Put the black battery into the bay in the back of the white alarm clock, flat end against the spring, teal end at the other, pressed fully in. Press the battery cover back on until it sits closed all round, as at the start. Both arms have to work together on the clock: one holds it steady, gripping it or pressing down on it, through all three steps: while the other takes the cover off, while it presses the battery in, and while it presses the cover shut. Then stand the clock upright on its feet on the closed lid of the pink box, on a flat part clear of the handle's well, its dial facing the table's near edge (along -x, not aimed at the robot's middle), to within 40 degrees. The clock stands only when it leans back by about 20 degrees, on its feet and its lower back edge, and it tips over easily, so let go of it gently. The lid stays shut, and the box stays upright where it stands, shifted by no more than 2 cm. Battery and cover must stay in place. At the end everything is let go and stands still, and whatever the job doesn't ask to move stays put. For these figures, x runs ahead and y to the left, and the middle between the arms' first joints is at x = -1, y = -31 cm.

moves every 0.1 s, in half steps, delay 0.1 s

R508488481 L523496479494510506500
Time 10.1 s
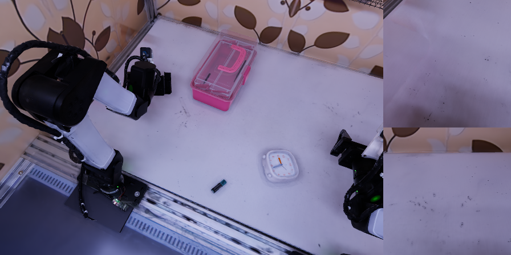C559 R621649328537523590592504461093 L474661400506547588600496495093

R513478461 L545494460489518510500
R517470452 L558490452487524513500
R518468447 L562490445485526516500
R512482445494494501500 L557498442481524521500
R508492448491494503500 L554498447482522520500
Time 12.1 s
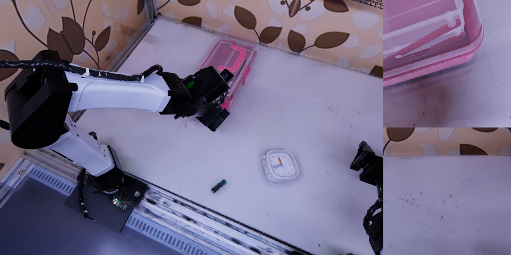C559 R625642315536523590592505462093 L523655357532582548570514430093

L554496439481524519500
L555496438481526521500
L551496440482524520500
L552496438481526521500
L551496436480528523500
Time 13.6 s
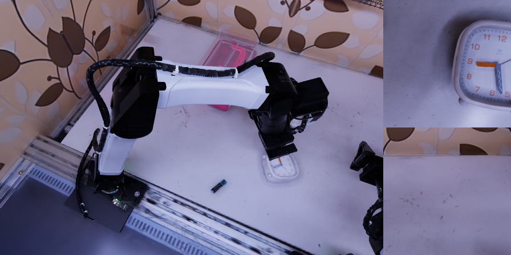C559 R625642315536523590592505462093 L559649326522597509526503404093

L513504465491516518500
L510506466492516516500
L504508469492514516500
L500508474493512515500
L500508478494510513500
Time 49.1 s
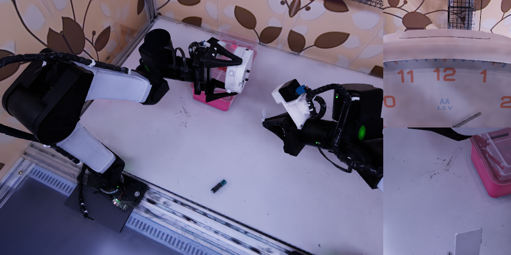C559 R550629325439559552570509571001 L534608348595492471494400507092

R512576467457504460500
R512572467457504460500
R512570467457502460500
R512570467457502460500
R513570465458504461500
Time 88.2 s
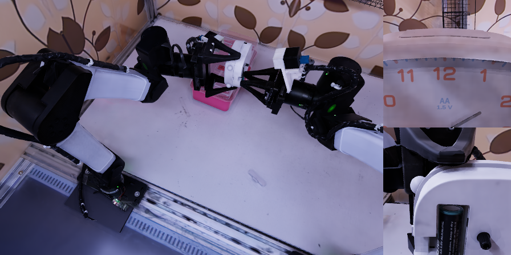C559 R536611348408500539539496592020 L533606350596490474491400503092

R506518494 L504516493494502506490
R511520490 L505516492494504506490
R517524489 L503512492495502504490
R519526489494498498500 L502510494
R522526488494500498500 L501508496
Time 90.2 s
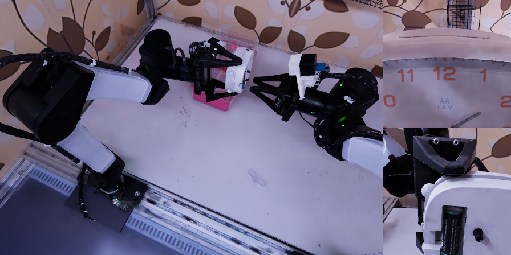C559 R543610343408496539539501592020 L534608348595492471494400507092

R510522499489502498500
R504518501491500499500
R500510500
R502506501
hold
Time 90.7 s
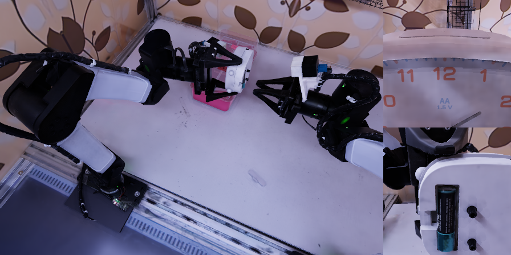C559 R544613343408499540540505592020 L534608348595492471494400507092

hold
hold
hold
R496504502502502501488
R492508502504504505488
R489512502505506508495
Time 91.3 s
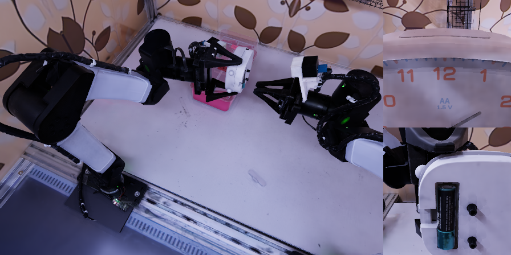C559 R544613343408498540540505592006 L534608348595492471494400507092

R487512506503506509500
R485508512502506508500
R484504514500504507500
R484500514
R484502514
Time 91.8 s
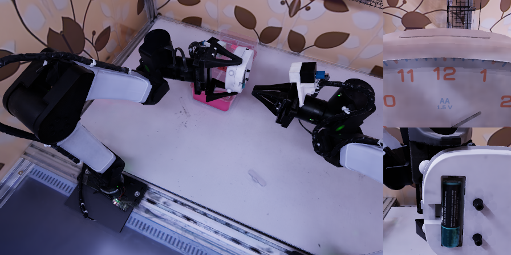C559 R543614342409494541541504591006 L534608348595492471494400507092

R487504513
R490504512
R492504512
R492504512
R495502511
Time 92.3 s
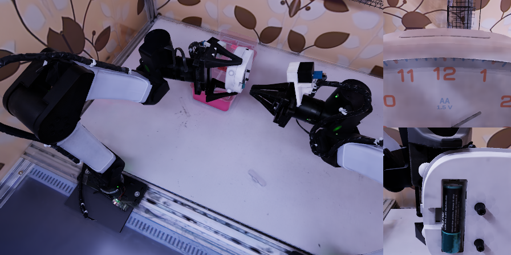C559 R541615343409494541541505591006 L534608348595492471494400507092

R497498508
R499494504
R499492502
R499492502
R499494502
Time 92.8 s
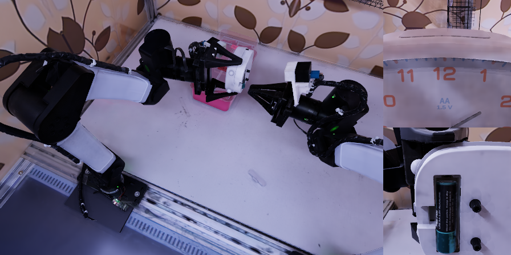C559 R541615344410494543542506590006 L534608348595492471494400507092

hold
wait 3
R496504499
R491504499498498499500
R488504500
R491502503
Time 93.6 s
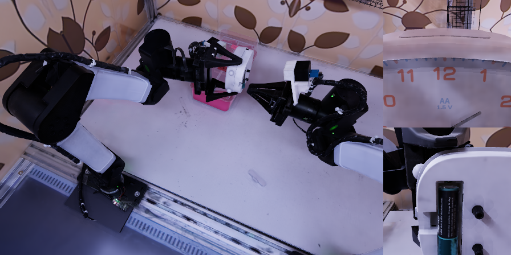C559 R540615344409493541541505591006 L534608348595492471494400507092

R494504506
R493504507
R493506507
R493504507
R493504507
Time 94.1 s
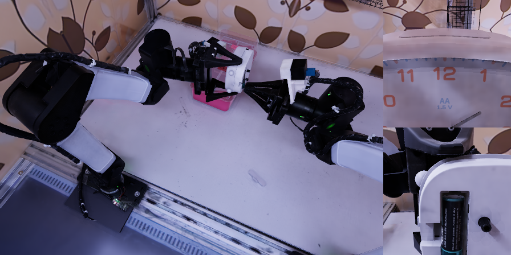C559 R538614344409493541541505591006 L534608348595492471494400507092

R492504509
R490504508
R487502508 L502500497
R487502506
R487502506
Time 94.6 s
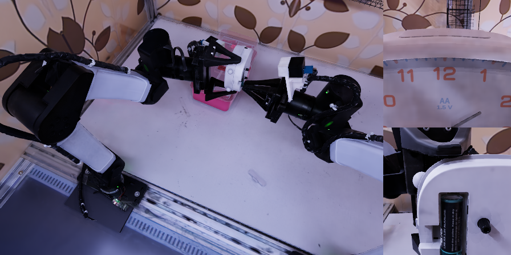C559 R537614346409493542541506591006 L533608349596492472493400507092

R485502505
R484502506
R481502507 L502500497
R482502505 L502500497
R485502505 L502500494
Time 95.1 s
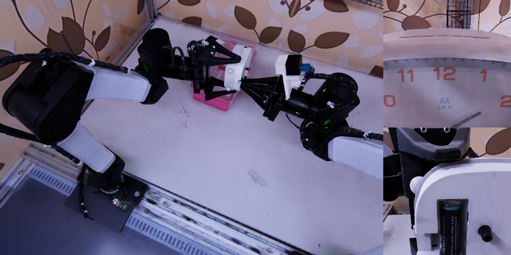C559 R536614347410494542542506591006 L533608349596492473493400507092

R484502502 L503500492
R484502502 L503500492
R484502502 L503500492
R484502502 L503500492
R486502500 L503500492
R484502502 L503500492
R486502500 L503502492
R491502499 L503500492
R498504496 L503500492
R503504492 L503500492
R509504489 L503500492
R513506487 L503502492
R520506484 L503500492
R524500478 L503500492
R531494475 L501500496
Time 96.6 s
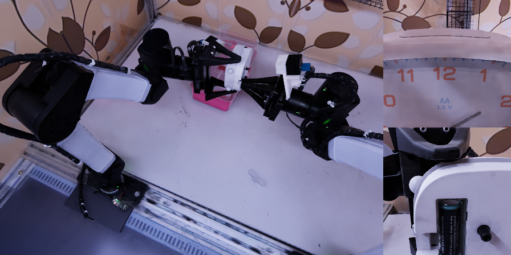C559 R537614347409494542542507591006 L534608348596492472493400507092

R525490476
R525486476 L498500506
R522492476 L498500506
R524496478 L498500506
R519498479 L499502504
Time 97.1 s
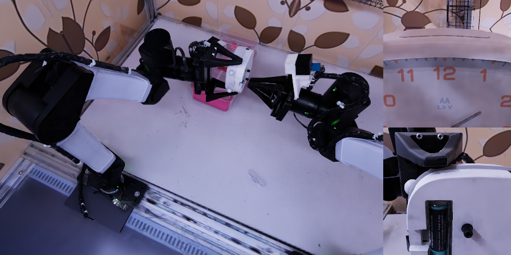C559 R541612346410493543542505590006 L534608348595492471494400507092

R517498478
R518496476
R522496476
R522496476
R516498479
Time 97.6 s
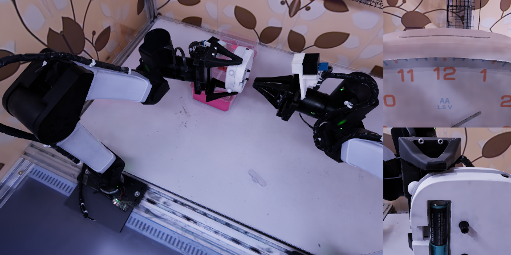C559 R544610344410493542542504591006 L534608348595492471494400507092

R510502480
R508504481
R508504484
R508504484
R508504484
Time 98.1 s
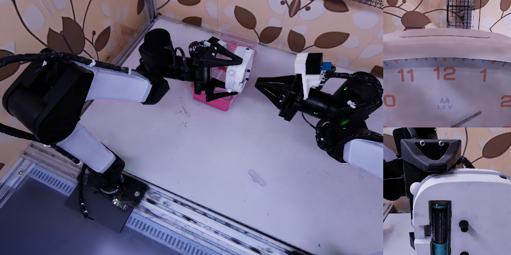C559 R544610344410493542542505591006 L534608348595492471494400507092

R507502485
R504500491
R502502497
hold
hold
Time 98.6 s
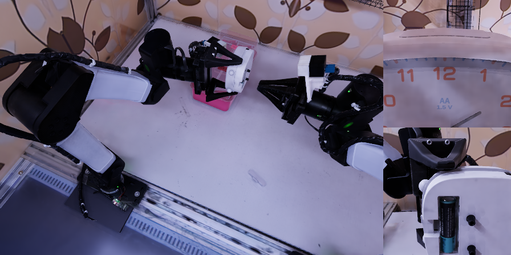C559 R545610342409494541541506591006 L534608348595492471494400507092

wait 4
R491498506
R485492509
R475488513
R472482518
R469474523503502502500
R469474525505504503500
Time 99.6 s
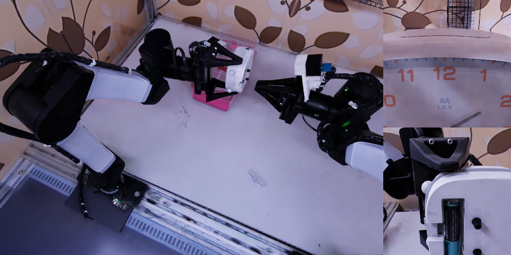C559 R542609342409494540540507591006 L534608348595492471494400507092

R478484524503504502500
R480490523
R482494524
R480494523
R479496522
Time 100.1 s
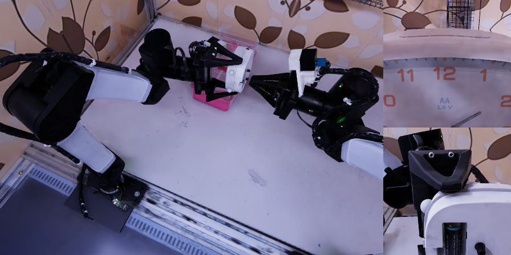C559 R540607344409493541541506591006 L534608348595492471494400507092

R479496522
R478496524
R478496524
R478496524
R482496520
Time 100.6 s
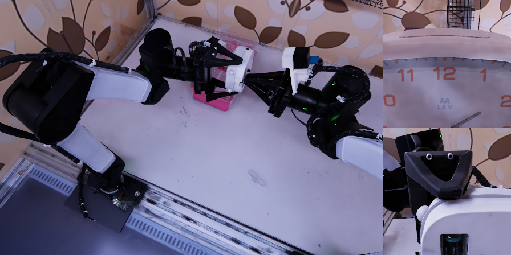C559 R537608345409493541541507591006 L534608348595492471494400507092

R486494517
R490496515
R489496514
R489496514
R489494514
R490496512
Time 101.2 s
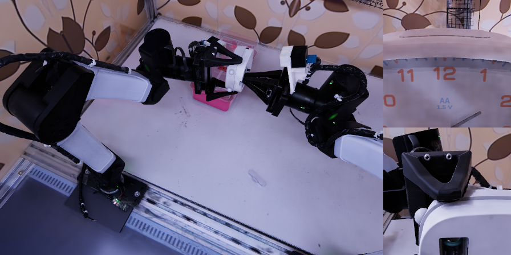C559 R536608346409493542541507591006 L534608349596492472493400507092

R492496509
R494498506 L500502493
R494498501 L501502491
R494498501 L501502491
R494498498 L501502491
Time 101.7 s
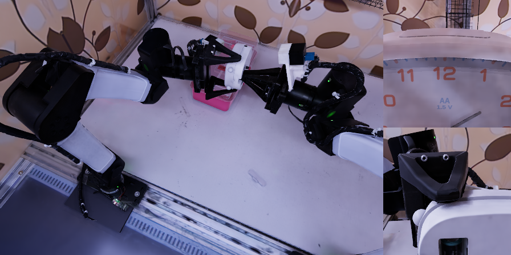C559 R536607347410493542542507591006 L534608350596491474493400506092

R501498496 L501502491
R506500494 L501502491
R511500490 L501502491
R518500488 L501502491
R524502485 L501502491
R528502482 L501502491
R532506476 L501502491
R537506472
R538506470
R535498468 L499500504
R531494467507496500500 L498500506
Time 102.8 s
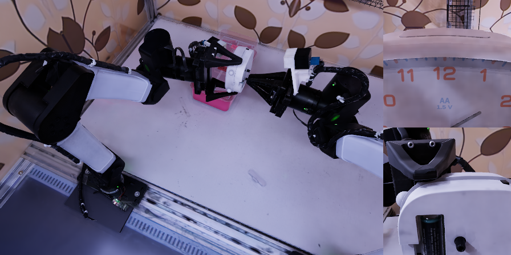C559 R541611347410494544544508590006 L534608348595492471493400506092

R528494468507496500500 L498500506
R528496468504496501500 L498500506
R528498468 L499500504
R524496470
R520492473
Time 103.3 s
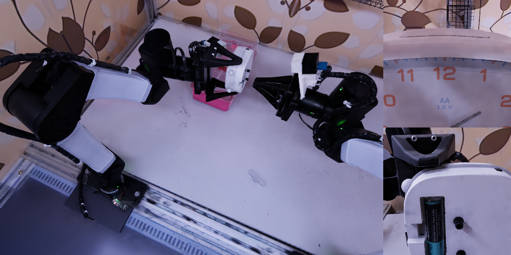C559 R544611345410494544544507590006 L534608348595492471493400506092

R516492475
R514492475
R512494477
R512494477
R512494477
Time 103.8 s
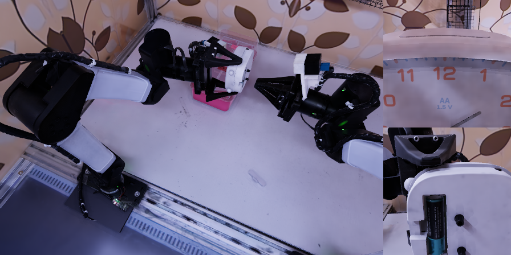C559 R545611344410494543543507590006 L534608348595492471493400507092

R509492482
R505494489
R502500494
R501504498
hold
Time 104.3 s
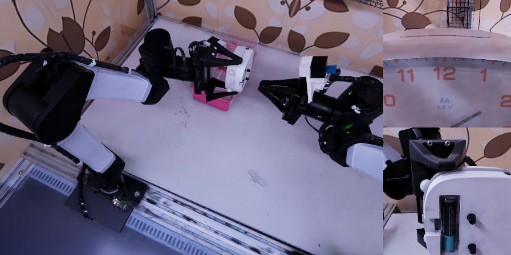C559 R546610342409493541541506591006 L534608348595492471494400507092

hold
hold
R493500507500502500494
R485500512500502500494
R477500516
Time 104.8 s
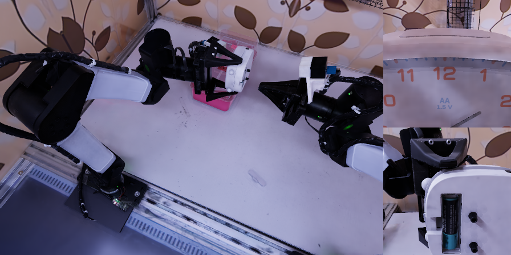C559 R546610342409493541541506591000 L534608348595492471494400507092

R473498523
R468498527
R469500533499504497500
R475506531498504496500
R476510530497504498500
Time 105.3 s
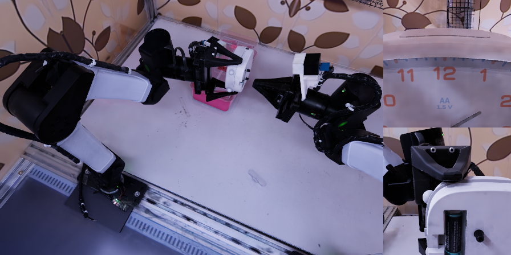C559 R541609343409492541541505591000 L534608348595492471494400507092

R478512526
R478514526
R478510526
R478506526
R476506525
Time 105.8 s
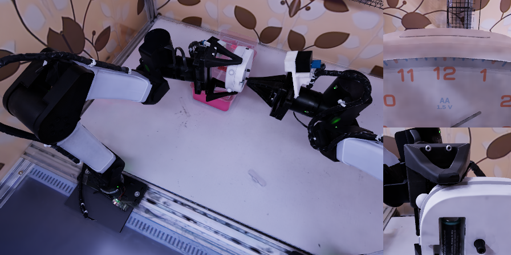C559 R538609345409493541541506591000 L534608348595492471494400507092

R478508524
R478510524
R476510525
R480508523
R484508521
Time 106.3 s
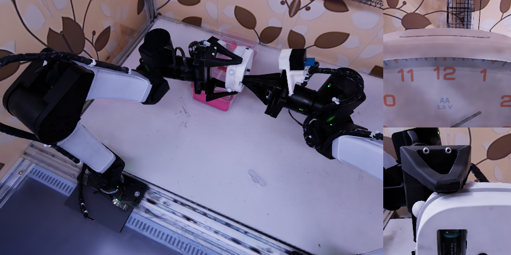C559 R536609346409493542541506591000 L534608349596492472493400507092

R485508516
R485508516
R485508516
R485508516
R487508513
R490508508 L501500491
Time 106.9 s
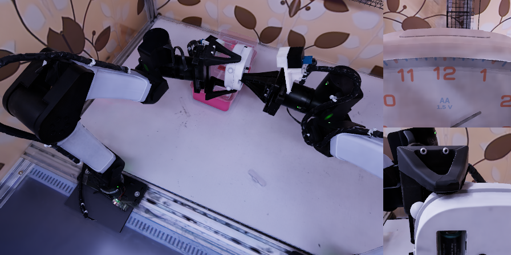C559 R536609348410493543543505590000 L534608350596492474493400507092

R491508503 L502500489
R490508501 L503500488
R490508501 L503500488
R487508501 L502500487
R485508505 L502500487
R482510505 L502500487
R481508504 L503500485503506499490
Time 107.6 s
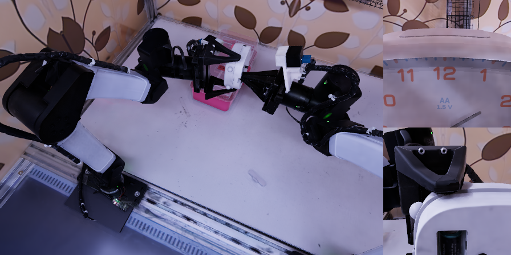C559 R536609349410493544543505590000 L533608351597492476493400507092

R479510503 L504498483503508499490
R477508502 L505498482503508499490
R477508502 L504498479503508499490
R478508500 L504498479503510499490
R479510499 L505498477503510499490
